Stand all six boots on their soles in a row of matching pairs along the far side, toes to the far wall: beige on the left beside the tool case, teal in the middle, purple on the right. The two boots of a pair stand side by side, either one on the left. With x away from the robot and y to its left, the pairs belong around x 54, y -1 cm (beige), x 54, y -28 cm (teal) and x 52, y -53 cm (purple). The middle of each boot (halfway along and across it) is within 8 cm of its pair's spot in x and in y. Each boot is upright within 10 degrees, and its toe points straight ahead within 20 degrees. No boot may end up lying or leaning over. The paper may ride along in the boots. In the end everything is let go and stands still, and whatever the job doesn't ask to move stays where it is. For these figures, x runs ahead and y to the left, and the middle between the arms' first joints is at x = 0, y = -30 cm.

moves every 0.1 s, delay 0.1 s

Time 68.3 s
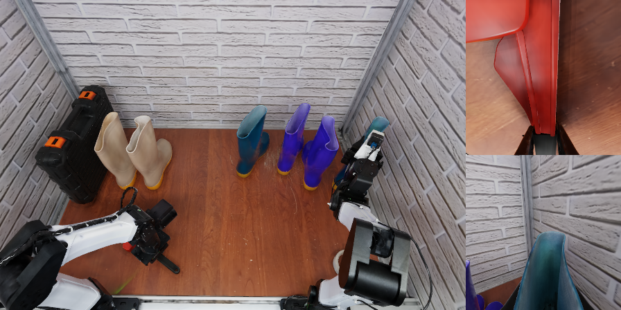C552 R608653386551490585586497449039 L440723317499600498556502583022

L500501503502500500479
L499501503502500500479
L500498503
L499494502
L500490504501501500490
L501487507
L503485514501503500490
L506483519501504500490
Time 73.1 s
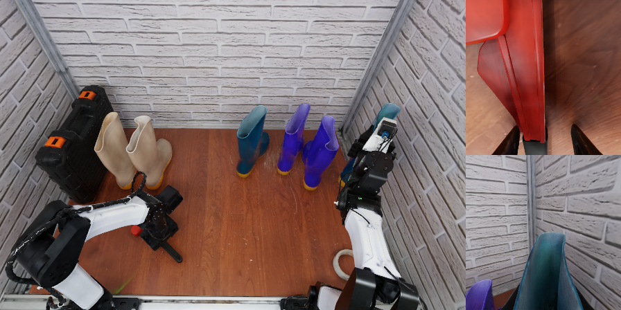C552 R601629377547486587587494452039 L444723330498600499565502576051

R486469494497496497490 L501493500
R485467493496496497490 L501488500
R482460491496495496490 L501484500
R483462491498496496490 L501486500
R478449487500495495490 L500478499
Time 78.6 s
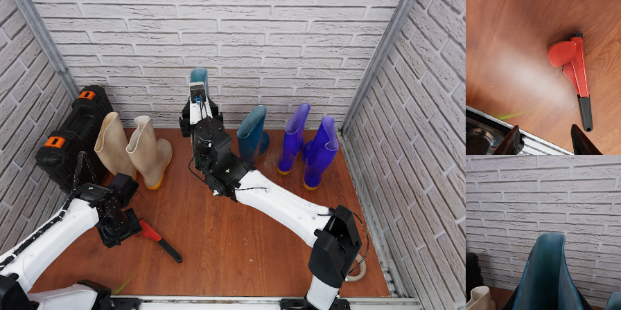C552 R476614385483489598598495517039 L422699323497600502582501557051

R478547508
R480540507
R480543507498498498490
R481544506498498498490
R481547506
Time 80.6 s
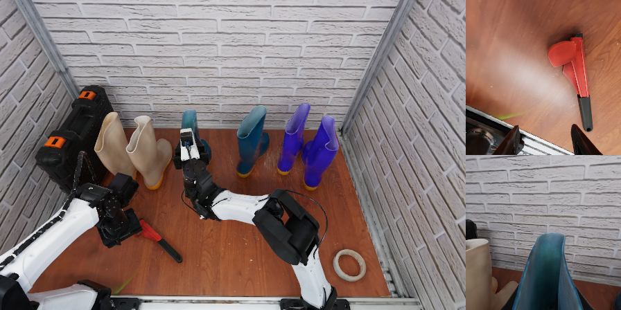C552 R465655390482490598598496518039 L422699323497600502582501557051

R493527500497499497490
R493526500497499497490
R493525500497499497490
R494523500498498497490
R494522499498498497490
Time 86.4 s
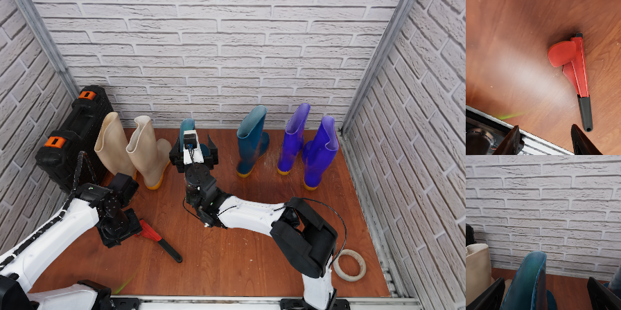C552 R473647381491491599600495509085 L422699323497600502582501557051

R533478497503515500500
R537478502504516501500
R542475506505518503500
R540475506505517504500
R539479508505517505500
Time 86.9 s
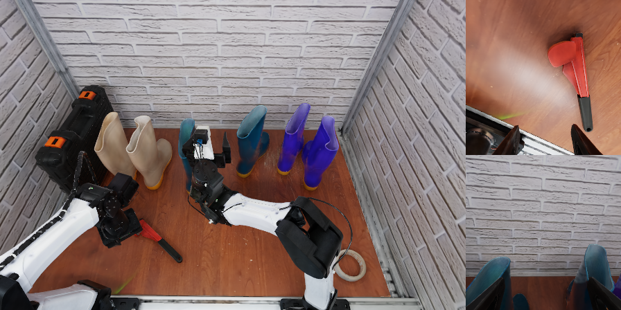C552 R486645384511490599599491488085 L422699323497600502582501557051

R537483510505517505500
R532486511504516504500
R528493514504515504500
R522500515503513503500
R517503514502511502500
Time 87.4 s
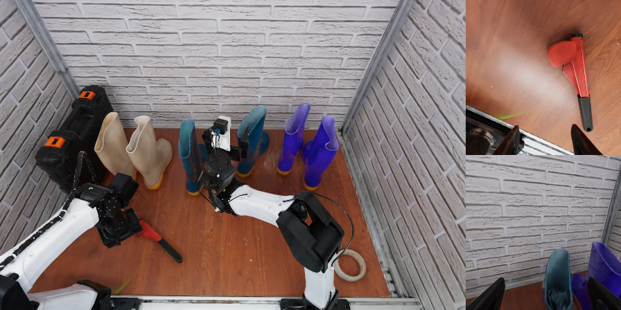C552 R504644391536488592593493463085 L422699323497600502582501557051

R513502511502509502500
R505495505503505503500
R500495504503502503500
R498496505503500503500
R497498506503500502500
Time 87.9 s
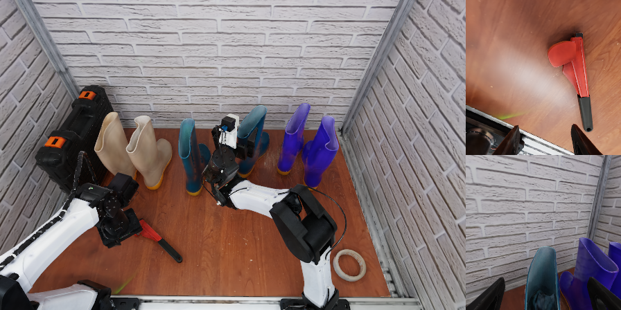C552 R510647395546488588588493454085 L422699323497600502582501557051

R497500507503499502500
R496500506503499502500
R495498506503499502500
R495498506503499503500
R494497505503498503500
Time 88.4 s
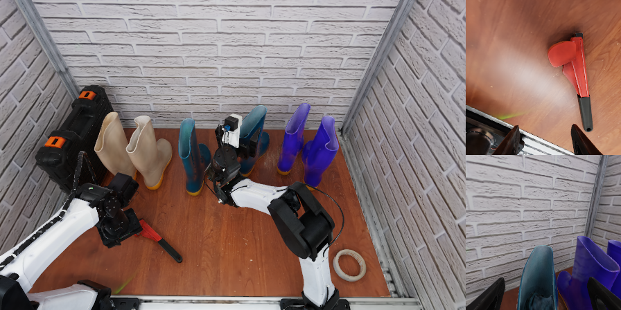C552 R512650397548489587587493451085 L422699323497600502582501557051

R493496503503498502500
R491494502503497503500
R490494501503497503500
R490494501503497502500
R490494501503497502500
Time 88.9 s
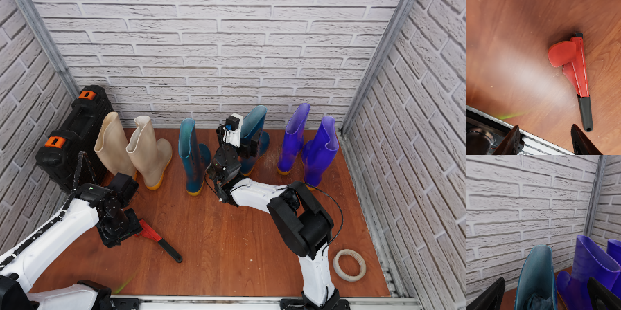C552 R513650398549489587587493450085 L422699323497600502582501557051

R491495501503497502500
R492496500502497501500
R494497500
R496498500
R497499500
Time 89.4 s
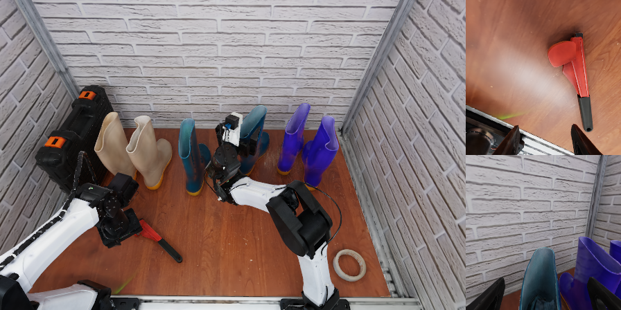C552 R512649399548488587587495451085 L422699323497600502582501557051

R498500500
R498500499
hold
hold
hold
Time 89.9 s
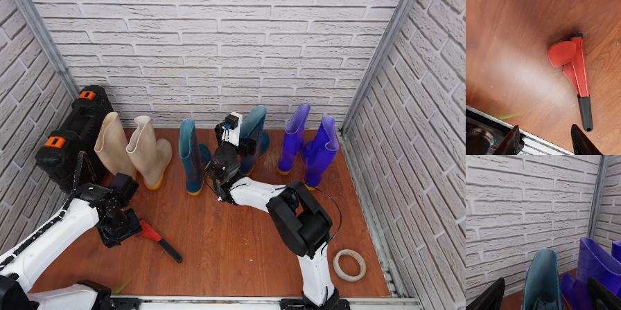C552 R512649398547487587588495452085 L422699323497600502582501557051

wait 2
R502508506
R504516512
R508525519
R511529524
R517527526
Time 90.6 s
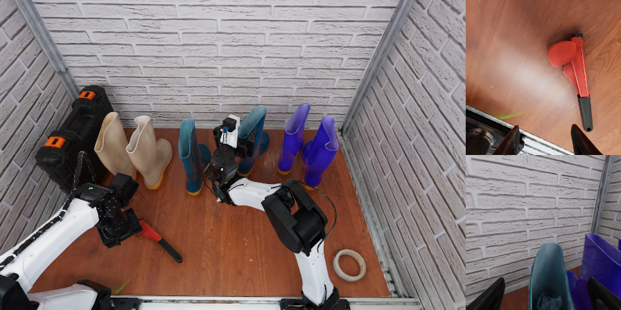C552 R510654401546488588588494453085 L422699323497600502582501557051

R518524525
R514517520502500503500
R510512516503500503500
R507505510503500502500
R507502507
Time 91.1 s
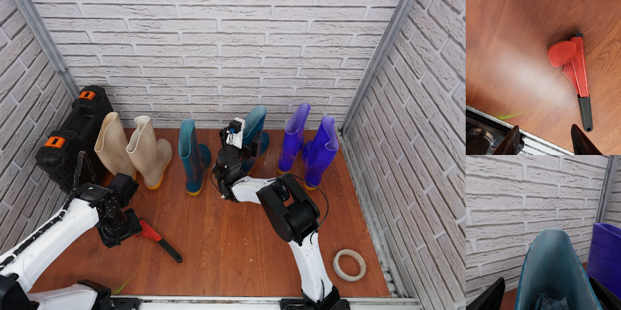C552 R514663409546488588588495453085 L422699323497600502582501557051

R509503505500501500460
R509504505499501499460
R509505505499501500460
R507505505498500499460
R506505505498500499460
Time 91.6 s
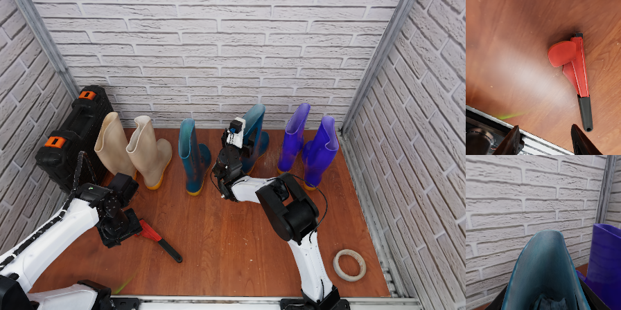C552 R515663409546487588588497453059 L422699323497600502582501557051

R506505505498500499460
R506499505
R506494505
R505484505
R506474504
R506467503
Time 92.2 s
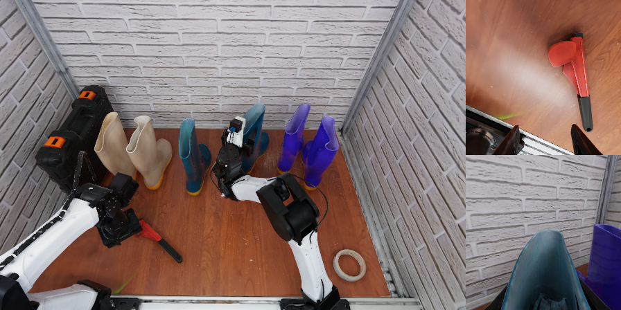C552 R515662410546487588588496453059 L422699323497600502582501557051

R506462501
R506464498
R507465495503502501490
R508466493504503502490
R508467493504503502490
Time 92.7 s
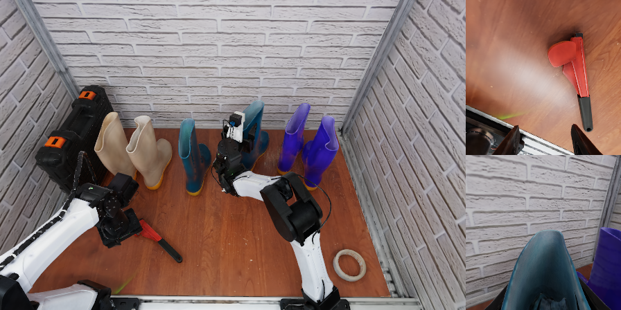C552 R514661412544490589589493455059 L422699323497600502582501557051

R508467492504503502490
R508467492504503502490
R508468492505503502490
R507469492505503502490
R505471493506502503490
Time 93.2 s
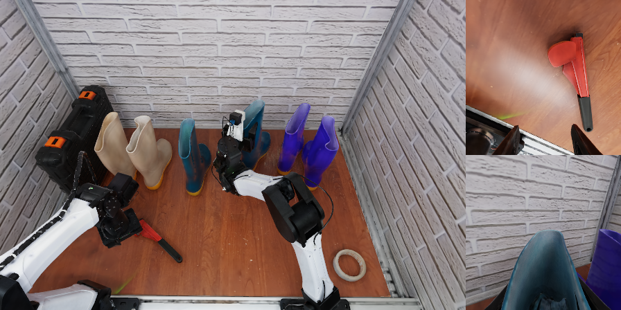C552 R515660412545492589588489454059 L422699323497600502582501557051

R502474495508500505490
R499480497508498505490
R497486499507498505490
R496492500505498503490
R496495500503498502490
